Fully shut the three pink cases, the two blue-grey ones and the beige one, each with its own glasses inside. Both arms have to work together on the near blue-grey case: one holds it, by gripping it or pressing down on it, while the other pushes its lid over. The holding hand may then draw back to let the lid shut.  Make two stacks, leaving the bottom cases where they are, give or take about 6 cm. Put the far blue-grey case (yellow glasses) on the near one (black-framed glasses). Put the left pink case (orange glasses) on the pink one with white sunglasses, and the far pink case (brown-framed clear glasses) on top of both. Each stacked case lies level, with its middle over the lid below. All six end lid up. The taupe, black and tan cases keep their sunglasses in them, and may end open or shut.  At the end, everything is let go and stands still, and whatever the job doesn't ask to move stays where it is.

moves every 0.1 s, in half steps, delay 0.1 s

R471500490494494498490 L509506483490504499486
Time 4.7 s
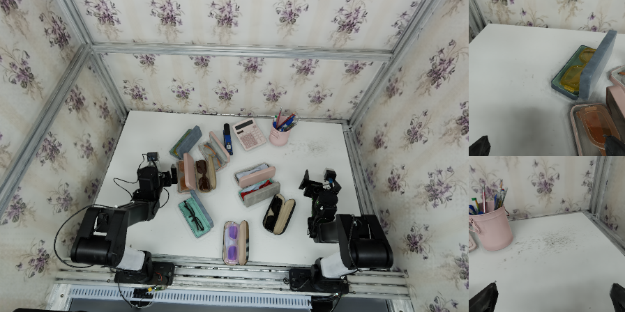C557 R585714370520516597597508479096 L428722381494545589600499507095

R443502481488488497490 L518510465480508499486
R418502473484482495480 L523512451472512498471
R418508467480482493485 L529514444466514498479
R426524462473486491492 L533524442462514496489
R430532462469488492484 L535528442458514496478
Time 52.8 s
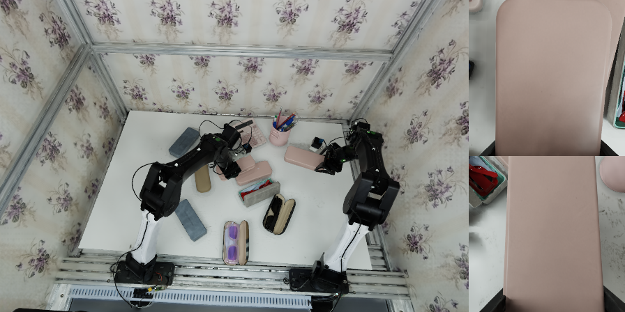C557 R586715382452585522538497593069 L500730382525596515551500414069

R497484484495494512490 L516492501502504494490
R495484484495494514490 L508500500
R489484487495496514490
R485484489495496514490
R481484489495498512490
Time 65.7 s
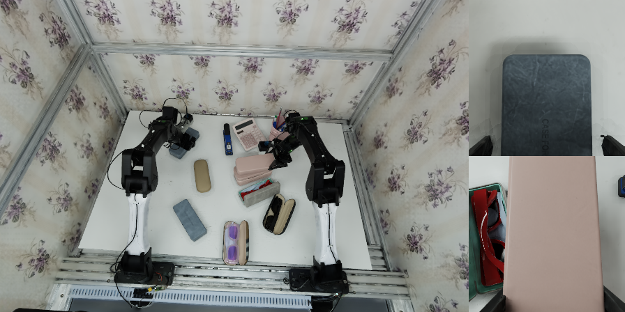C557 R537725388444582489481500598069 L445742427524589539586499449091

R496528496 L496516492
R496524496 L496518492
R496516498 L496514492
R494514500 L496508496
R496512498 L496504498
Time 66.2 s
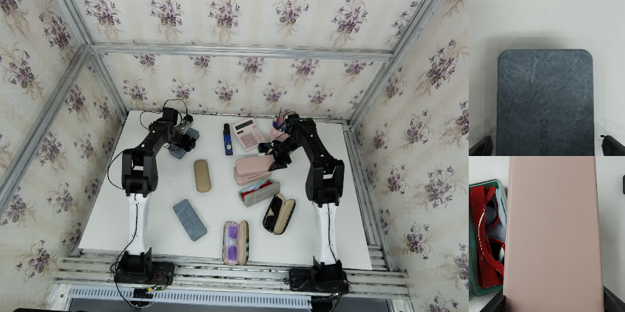C557 R537727388444582489481500598069 L445743426524589539586499449091

R496512496
R496512496
R496512496
R496510498
R498508498
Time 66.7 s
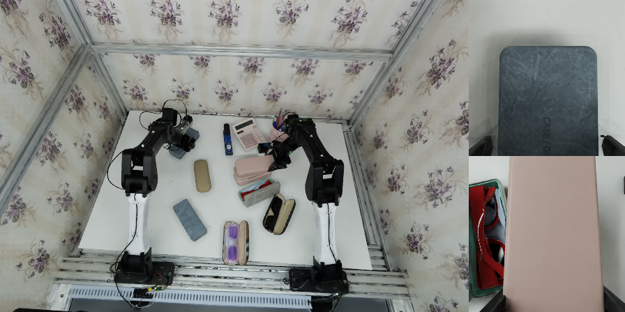C557 R536728388444582488480500598069 L444744426523589538586499450091

R498508498
R498508498
R498508498
R498508498
R498508498
R498508498498500500518 L500500498500500500460
R498506498498500500518 L500500498500500500460
R498506498498500500515 L500500500500500500473
R504494502 L500500500500498502481
R508488504 L500500500500498502481
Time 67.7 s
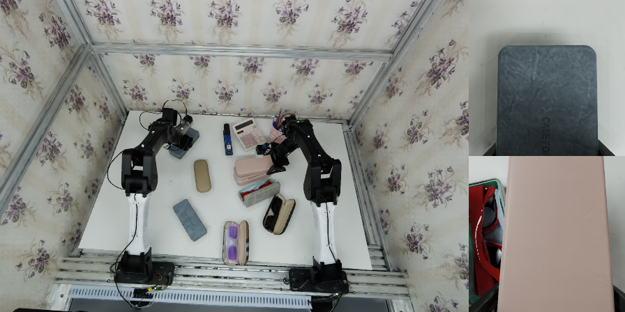C557 R535731387444582486479502598086 L445744426524589538586499449065

R508488504 L500500500500498500481
R508460504506502500500
R508432504508502500500
R518418497510508499500 L500470500
R530410492510512501500 L500440500
R529424488508512502500 L500438500
R551436483508524502500 L501414486502492502490
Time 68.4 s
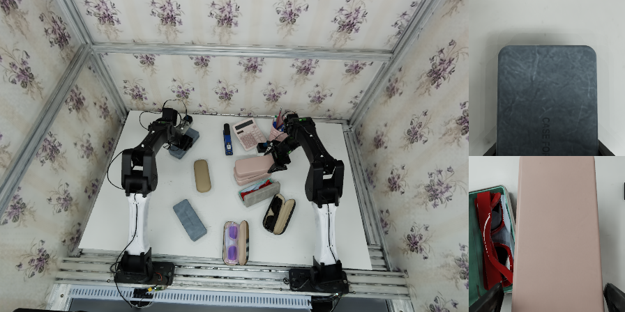C557 R536724387443582489480500598086 L445743425524590537586498449065

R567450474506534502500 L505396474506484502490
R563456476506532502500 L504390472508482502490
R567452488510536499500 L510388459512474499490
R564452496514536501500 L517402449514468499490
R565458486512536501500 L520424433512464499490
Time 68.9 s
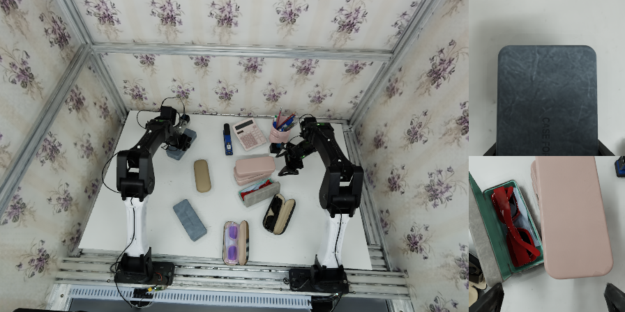C557 R547719380442581497498502600086 L444735417519592536591498458060

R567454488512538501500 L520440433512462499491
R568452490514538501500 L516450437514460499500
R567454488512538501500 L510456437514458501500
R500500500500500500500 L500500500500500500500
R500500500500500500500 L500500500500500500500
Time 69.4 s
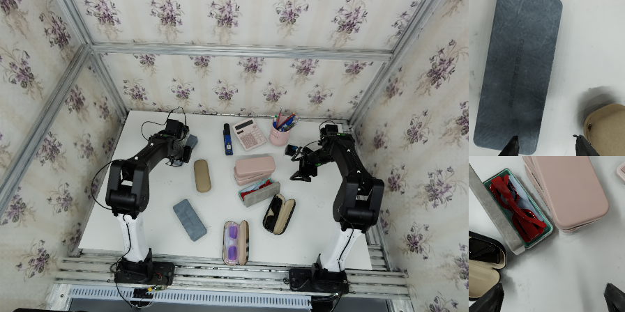C557 R560716375442581510519501598086 L448733399511592537597498476046

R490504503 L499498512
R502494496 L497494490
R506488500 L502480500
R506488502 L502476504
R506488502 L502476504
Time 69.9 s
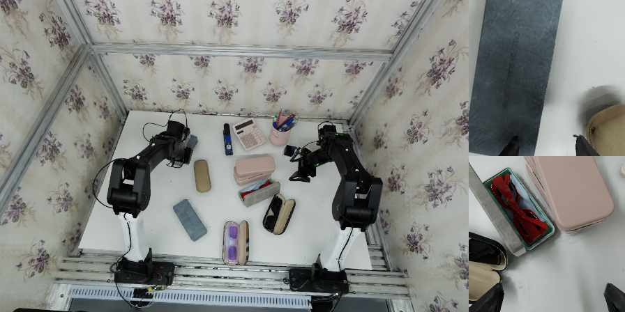C557 R558717375442581508517503598086 L448736399511593535597498475046

R506488502 L502448504
R506488502 L502420502
R504488500 L501414514506502500506
R502488500 L499416526510506499506
R500490500 L494452544512512497527
R500492502 L489484549510516499524
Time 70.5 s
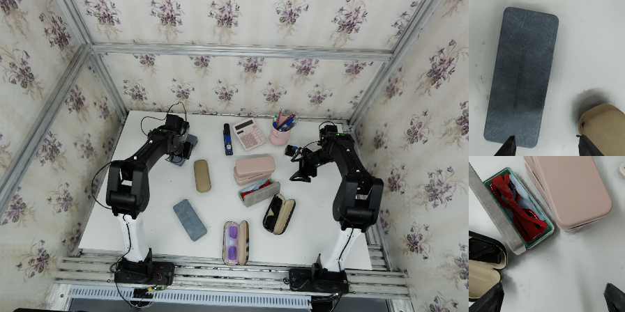C557 R559717374442581509518502598086 L448727402511592537597499474056

L485506555508518500513
L489518551506518500500
L494520544506518498518
L498510540508516498518
L498502542510514497510
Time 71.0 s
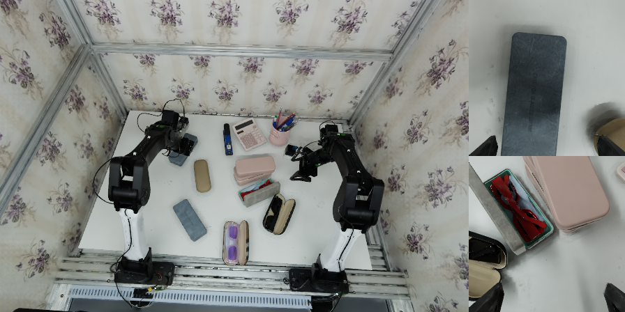C557 R559716374442581509518502598086 L445729409514591539594499466087

L498498540510510497500
L500500536508510498500
L498502534506508498500
L498504532506508498500
L498504530506508498500
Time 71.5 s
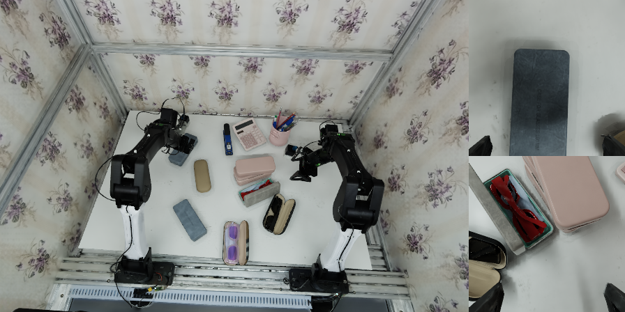C557 R559716375442581509518501598086 L445729413517590540592500462092

L497502524506506498500
L499500522504506498500
L499498520504504498500
L499498518
L499500512
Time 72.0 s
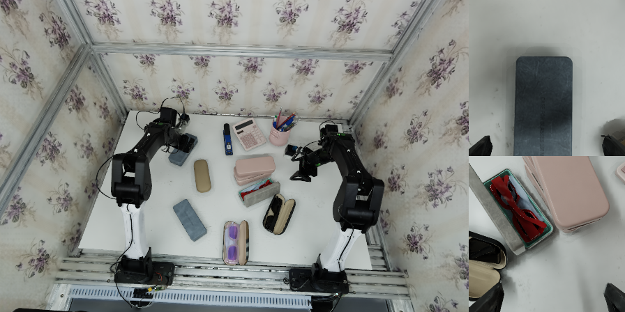C557 R559716375442581509518501598086 L445730415518589541591500459092

L499500512
L499500510
L500500508
L502498504
hold
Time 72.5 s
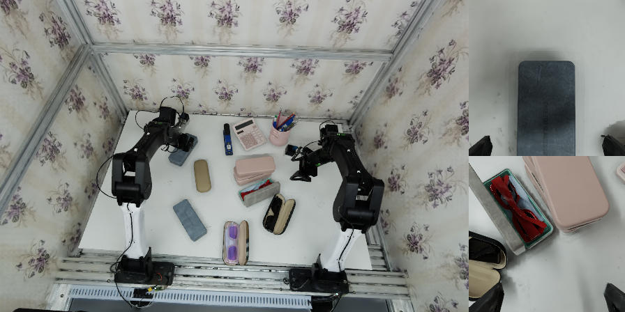C557 R559716375442581509518501598086 L445730417519589542591500459092

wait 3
L500520500
L498538500
L498540498
L498552492
L497550490
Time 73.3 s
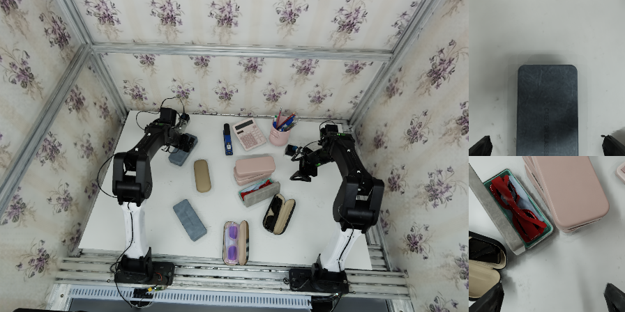C557 R559716375442581509518501598086 L445733418519588543591500459092

L496548492
L496542494
L496536494
L496532492
L495532490
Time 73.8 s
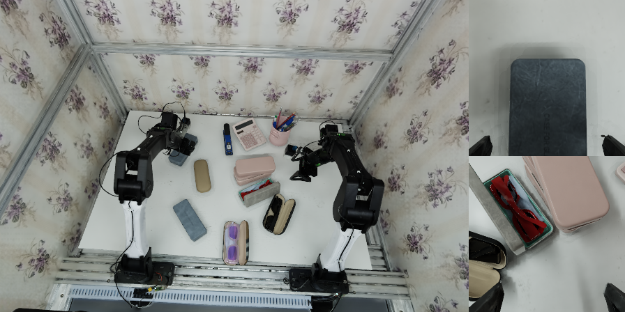C557 R559716375442581509518501598086 L445739418519588543591500458092

L497534490496500500500
L495536490
L497532488
L495524488
L495520488
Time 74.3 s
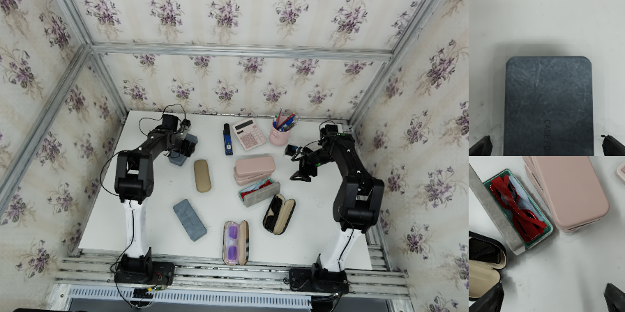C557 R559716375442581509518501598086 L445742418519588543591500458092

L495518488
L497518488
L497518486
L497516488
L498510494
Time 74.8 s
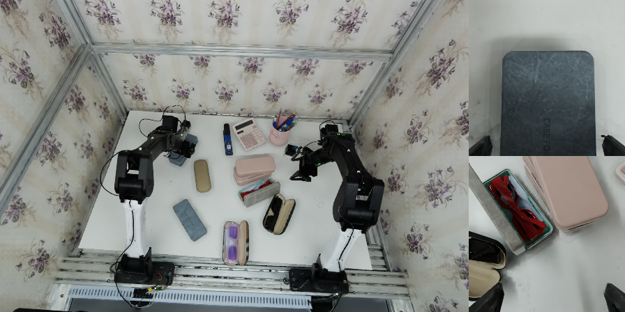C557 R559716375442581510518501598086 L444743417519589542591500458092

hold
hold
hold
hold
L500500500500500500460
L500500498498500500460
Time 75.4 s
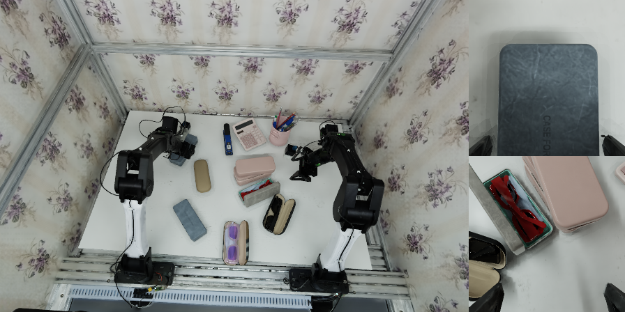C557 R559716375442581510518501598086 L444744417519589541591500458083

L500500500498500500472
L500500500500500502482
L500500500500500502482
L500500500500500502482
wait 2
L500470500
L500442500
L501414486500492500490
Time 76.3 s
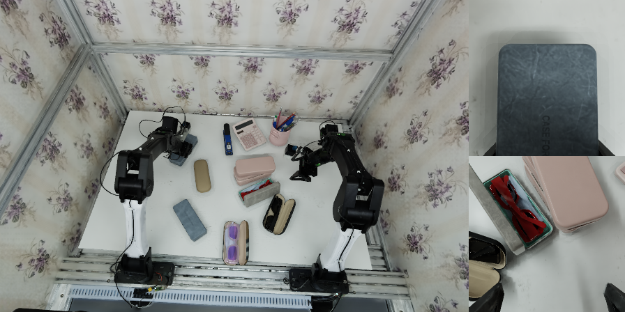C557 R559716375442581510518501598086 L444744416519589541591499458065

L505390476502484500490
L509388453506474500490
L514388437512464499490
L518412433510466499490
L520438433510464499490
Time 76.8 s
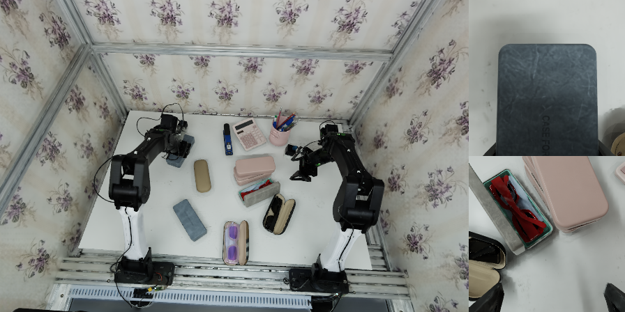C557 R559716375442581510518501598086 L443735409514591538594499467065

L514454437512460497490
L510462433512458499490
L512456435516456499490
L515450441520456499490
L511452445520456497490
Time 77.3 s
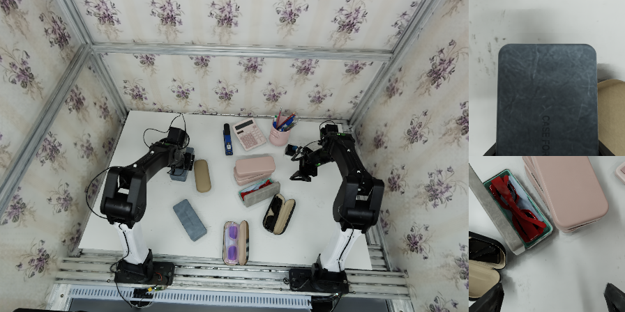C557 R559716375442581510518501598086 L448733389504593537599501487065

L509456441520456497490
L506460438518454497490
L506464438516454499490
L508464433516454499490
L504468428514452499490
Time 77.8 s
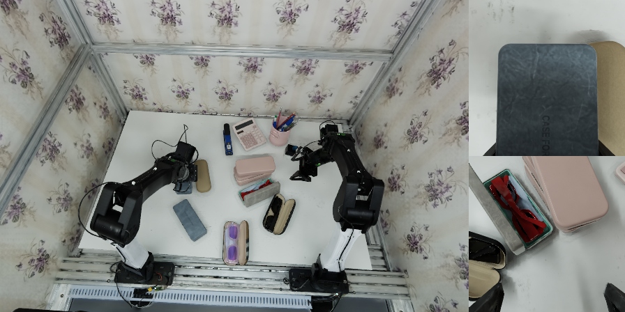C557 R559716375442581510518501598086 L452731374495591540600501509065

L500472424512454499490
L496474424512454501490
L494476430510456501490
L490478436510458501490
L489480447510462501490
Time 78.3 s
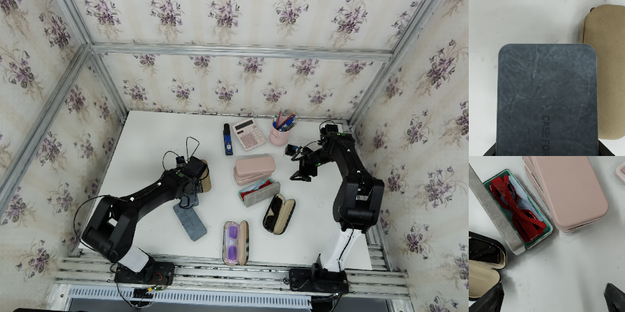C557 R559716375442581510518501598086 L455730360487591540596501529065

L484480461510470503490
L484480469510474503490
L484480473510478503490
L486480473508482504490
L487480475508484504490
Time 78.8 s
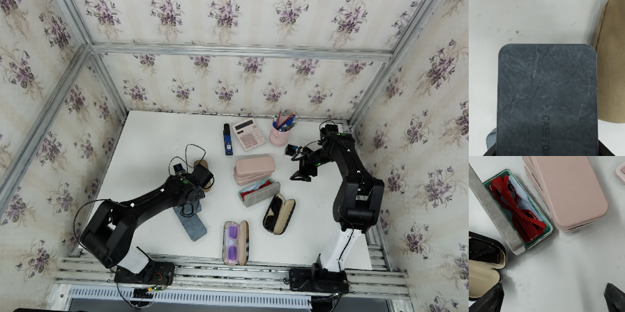C557 R559716375442581510518501598086 L456730353482590539591500542065

L487480477508484504490
L487480477508486504490
L487480477508486504490
L485480481508488506490
L483480487508490506490
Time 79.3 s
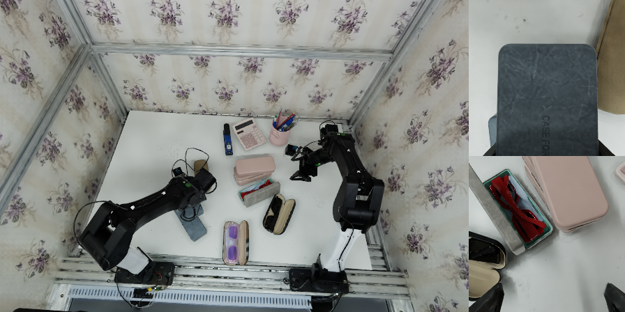C557 R559716375442581510518501598086 L457729349480591538588500547065

L484482493508492506490
L484482495508494504490
L486482497508496504490
L486482497508496506490
L488484497508498504490
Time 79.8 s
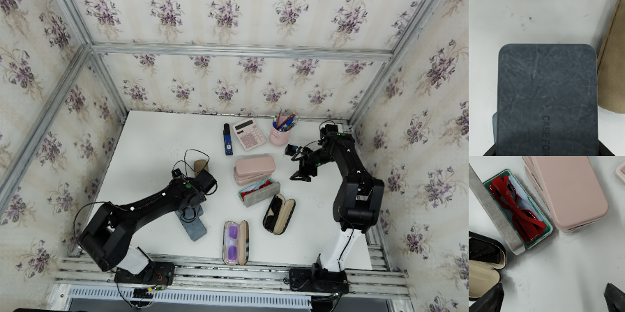C557 R559716375442581510518501598086 L456729348479590538587500549065

L490490499504498504490
L494496498
hold
hold
hold
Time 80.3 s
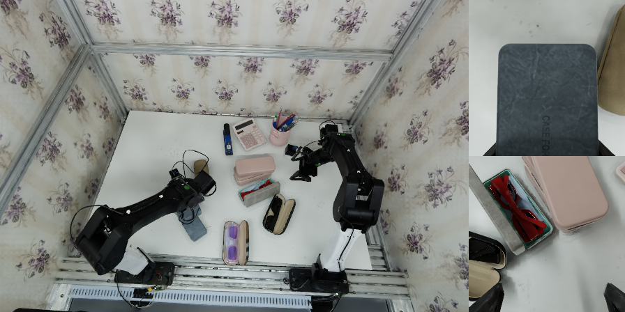C557 R559716375442581510518501598086 L455727348476589540586500551065

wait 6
L507506478500496500490
L513512451500492500490
L514516433500488500490
L502520430500484500490
L491516438500482500490
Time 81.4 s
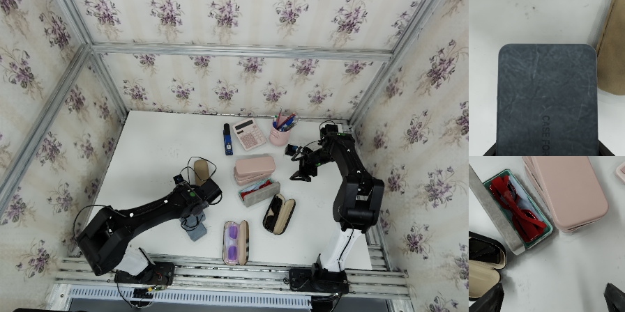C557 R559716375442581510518501598086 L459729341477589540586500550065

L487508455502482500490
L486512469502486502490
L487516477502488502490
L485522479500492504490
L485520485500494504490
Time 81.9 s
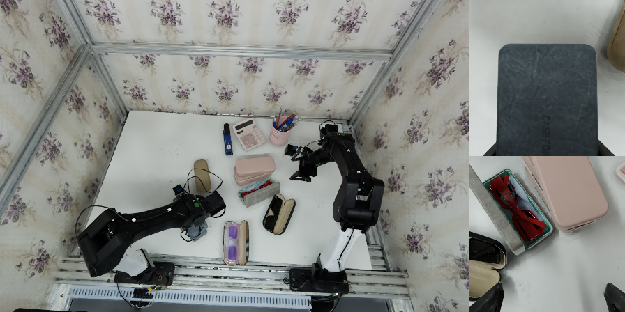C557 R559716375442581510518501598086 L460731334475589539583499556065

L487522491
L488524495
L490526497
L490526497
L492520496
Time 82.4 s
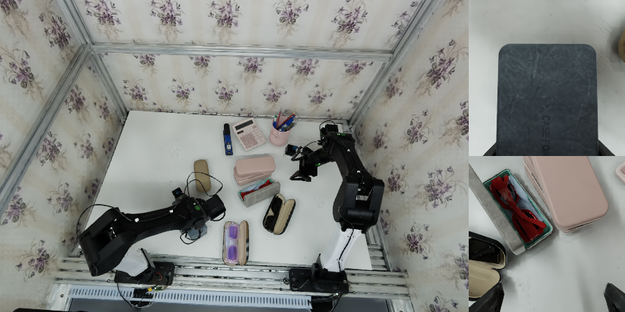C557 R559716375442581510518501598086 L460734333475589539582499557065

L492514496
L490510497
L488508497
L488508495
L488510495
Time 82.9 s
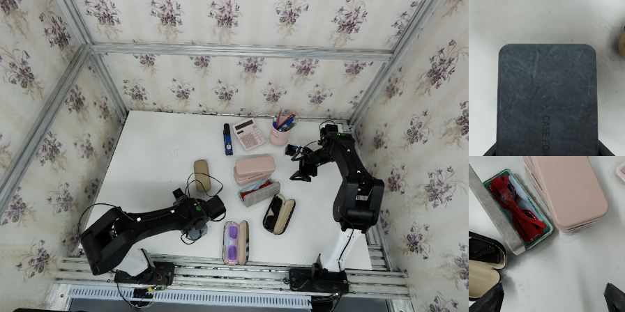C557 R559716375442581510518501598086 L460735333475589539582498557065

L490508495
L490506497
L490506497
L490506497498498502519
L492506496498498502519
L492504496498500502515
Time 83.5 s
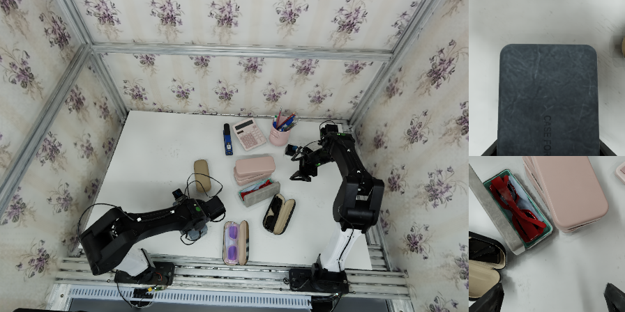C557 R559716375442581510518501598086 L459736333474588539582499558074

hold
L504498500
L504498500
L504470500
L504444500
L498408502
L488384503
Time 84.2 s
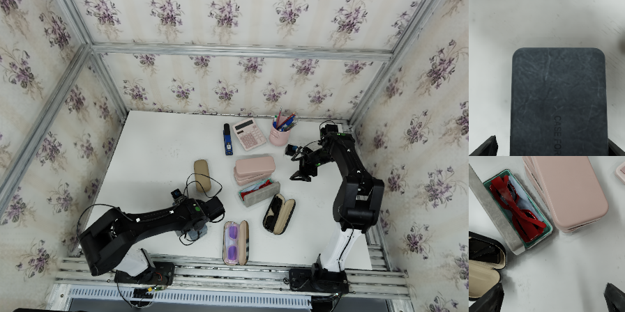C557 R559716375442581510518501598086 L458733332473588539582500558082

L462386500
L440396497494500504500
L420428497492502506500
L412454497492504506500
L428474496492506504500
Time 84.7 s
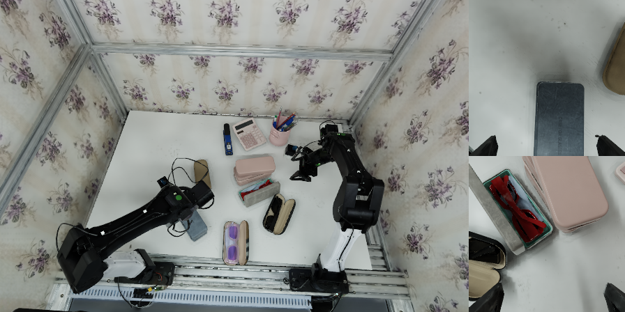C557 R559716375442581510518501598086 L450713335474588540580496560082

L434490496492510504500
L442500497492510502500
L444504499494510500500
L458502504496510496500
L478500507498512494500
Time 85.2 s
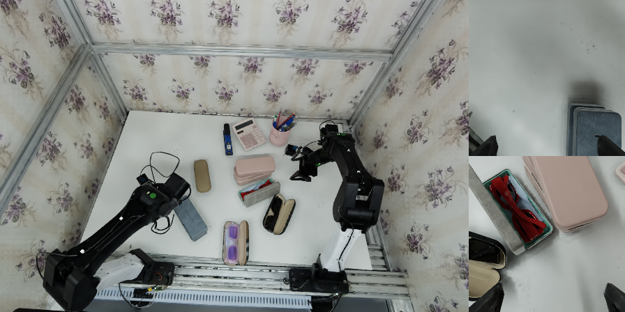C557 R559716375442581510518501598086 L434711334469588537579501562082

L486500509500512494500
L492500508500512494500
L492500508502508494500
L494500508502508492500
L494500508504506492500
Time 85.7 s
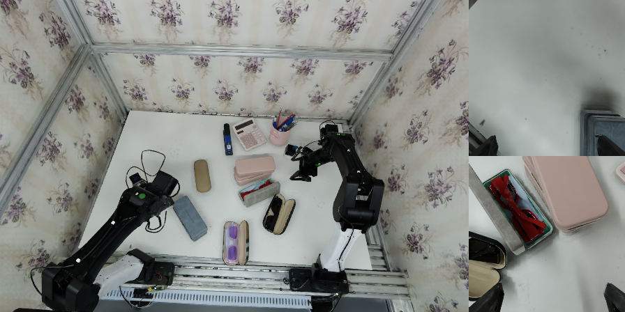C557 R559716375442581510518501598086 L428711334469588536580504560082

L494500508504506492500
L495498510504506492500
L501498510504506492500
L507498510504506492500
L513498509504506494500
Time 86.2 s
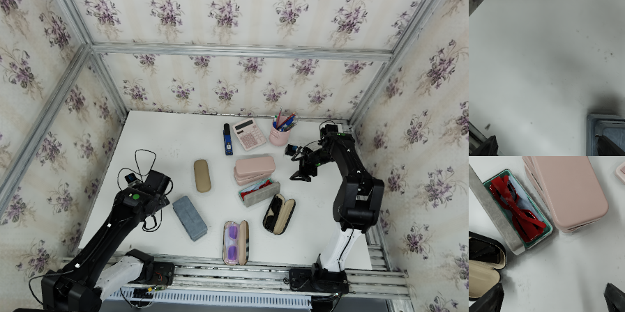C557 R559716375442581510518501598086 L425711334470588536580504560082

L511498509504504494500
L511498509506504494500
L511498509506504494500
L510498507504504494500
L506498506504502494500
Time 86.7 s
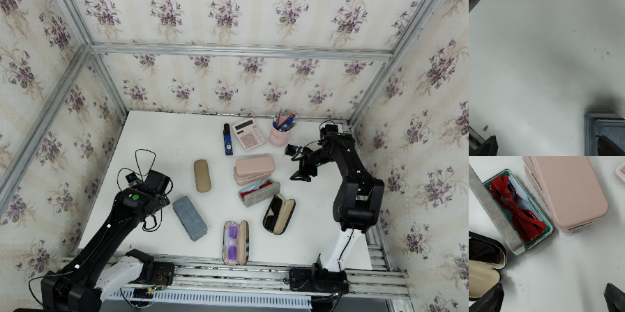C557 R559716375442581510518501598086 L426711335471588537581502558082

L504500504
hold
hold
hold
hold
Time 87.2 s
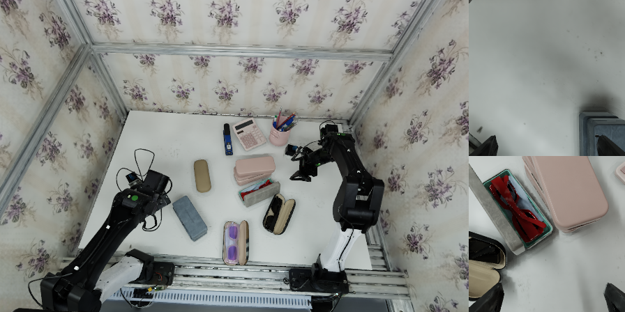C557 R559716375442581510518501598086 L426711336474589538582499557082

hold
hold
hold
hold
hold
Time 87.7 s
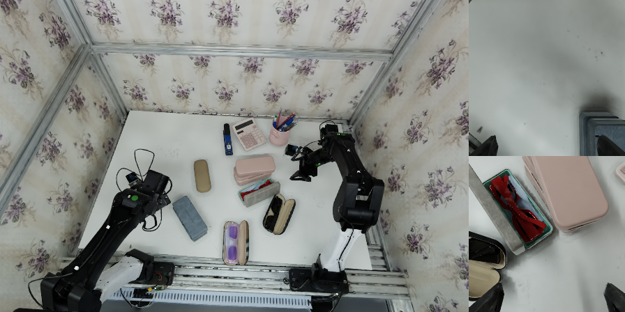C557 R559716375442581510518501598086 L426711336474589538582499558082

hold
hold
hold
hold
hold
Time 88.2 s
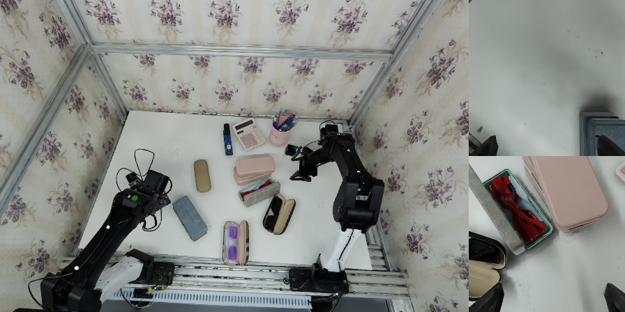C557 R559716375442581510518501598086 L426711336474589538582499558082

done
